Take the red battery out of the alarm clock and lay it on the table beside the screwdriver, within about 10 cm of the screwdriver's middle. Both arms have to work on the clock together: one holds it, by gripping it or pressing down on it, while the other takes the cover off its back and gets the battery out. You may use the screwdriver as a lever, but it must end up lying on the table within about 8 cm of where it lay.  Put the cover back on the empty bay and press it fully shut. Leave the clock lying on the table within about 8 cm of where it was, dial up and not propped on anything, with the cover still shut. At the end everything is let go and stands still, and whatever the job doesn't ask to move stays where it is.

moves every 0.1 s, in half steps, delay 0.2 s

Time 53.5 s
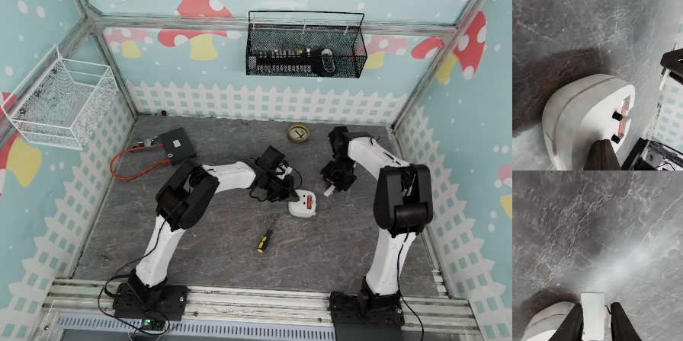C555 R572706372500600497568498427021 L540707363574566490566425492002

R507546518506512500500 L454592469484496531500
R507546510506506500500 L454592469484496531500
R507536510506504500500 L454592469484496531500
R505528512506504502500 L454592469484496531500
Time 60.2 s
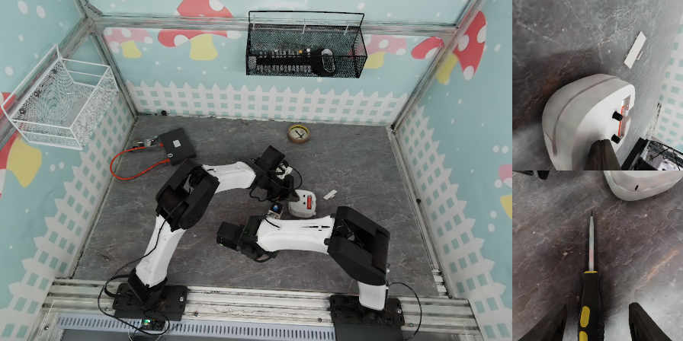C555 R514708331526584548589499455050 L540707363574566490566425492002

R500490504508498496500 L454592469484496531500
R500492504508498498500 L454592469484496531500
R500494504 L454592469484496531500
R502496504 L454592469484496531500
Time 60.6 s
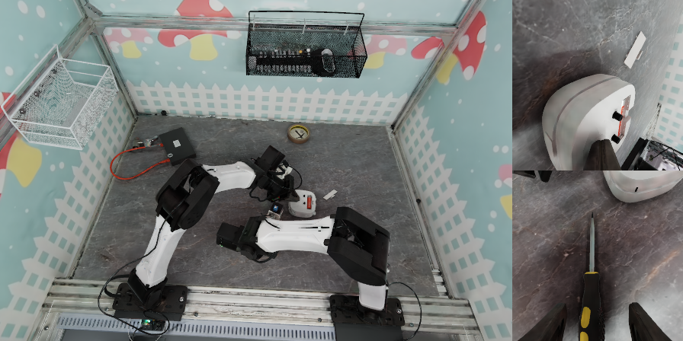C555 R514707332526582551589499455050 L540707363574566490566425492002

L454592469484496531500
L454592469484496531500
L454592469484496531500
L454592469484496531500
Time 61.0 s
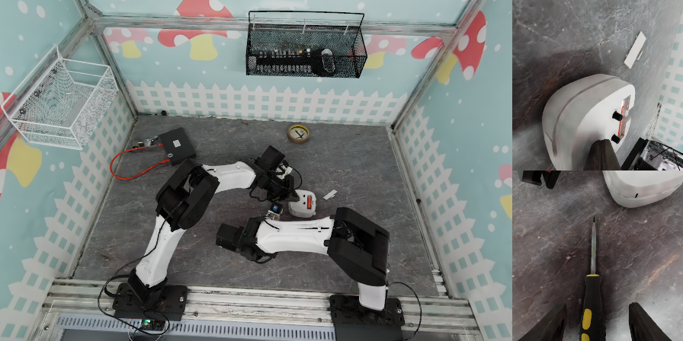C555 R514707332527581552589500455050 L540707363574566490566425492002

R496514498 L454592469484496531500
R492526498 L454592469484496531500
R492526498 L454592469484496531500
R492530498 L454592469484496531500
R492528498 L454592469484496531500
R494528498 L454592469484496531500
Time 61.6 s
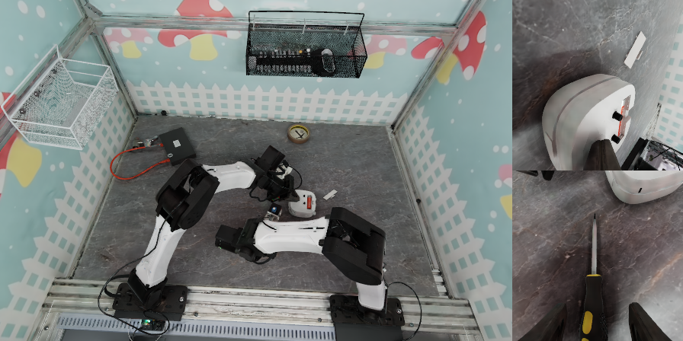C555 R514709332527581552589499455050 L540707363574566490566425492002

R496524496 L454592469484496531500
R496522496 L454592469484496531500
R496520498 L454592469484496531500
R496524498 L454592469484496531500
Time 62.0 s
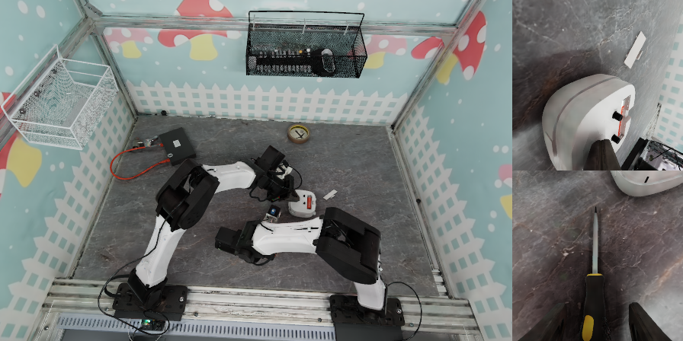C555 R513712332527581552589499455050 L540707363574566490566425492002

R498526498 L454592469484496531500
R498520498 L454592469484496531500
R498514498 L454592469484496531500
R498508498 L454592469484496531500
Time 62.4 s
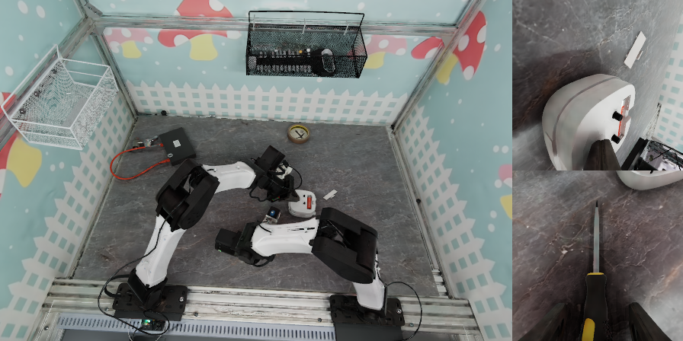C555 R513715332527581552589499455050 L540707363574566490566425492002

R498508496 L454592469484496531500
R500506496 L454592469484496531500
R500506496 L454592469484496531500
R500504498 L454592469484496531500
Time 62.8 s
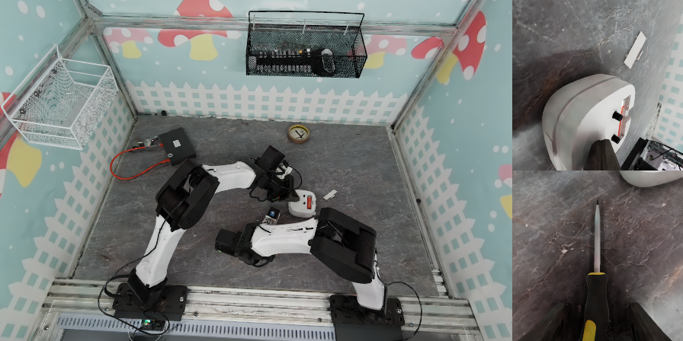C555 R513715332526581552589500455050 L540707363574566490566425492002

L454592469484496531500
L454592469484496531500
L454592469484496531500
L454592469484496531500
